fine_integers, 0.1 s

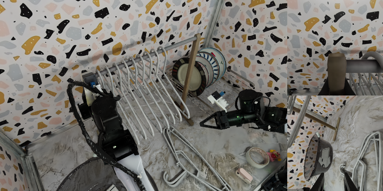R 328 -89 216, 53 75 -39, 18 -55 -81, 32. L 568 250 416, 100 -7 -1, -7 -100 -1, 17. Camera 134 338 870, 52 -37 -77, -56 -83 1
32791,-8915,21604,-20430,1328,-7036,3207,56824,24983,41615,21991,-841,21798,1668

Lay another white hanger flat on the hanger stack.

37328,-7997,30430,-16451,1512,-6912,4372,56829,24982,41614,21963,-844,21823,0
